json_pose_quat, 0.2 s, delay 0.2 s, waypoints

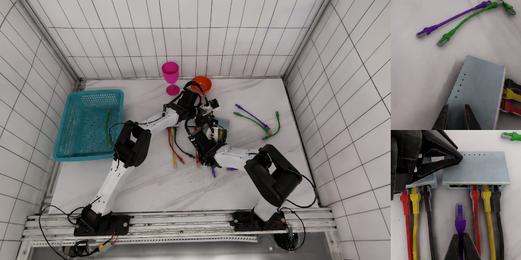R 340 -134 44, 68 -15 -71, -21 -98 1, 5. L 461 -148 38, 13 -79 -60, -99 -16 0, 16. Camera -81 -39 915, 48 -2 -88, -3 -100 1
{"right": {"position": [0.340, -0.134, 0.044], "rotation": [0.043, 0.920, -0.097, 0.377], "gripper": 0.005}, "left": {"position": [0.461, -0.148, 0.038], "rotation": [0.289, 0.681, -0.580, 0.339], "gripper": 0.016}}

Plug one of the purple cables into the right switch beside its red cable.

{"right": {"position": [0.341, -0.136, 0.045], "rotation": [0.050, 0.918, -0.099, 0.380], "gripper": 0.000}, "left": {"position": [0.459, -0.146, 0.024], "rotation": [0.279, 0.695, -0.579, 0.323]}}
